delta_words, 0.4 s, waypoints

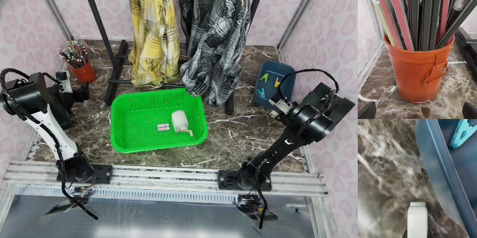R 465 838 461, -21 90 38, 68 -14 72, 17. L -447 785 597, 4 23 97, 100 -1 -4, 93. Camera 857, 2 88 47, 100 -2 0

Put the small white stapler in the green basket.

R left 20 up 60 near 30 tipright 1 close 17 L away 1 tipaway 0 open 1
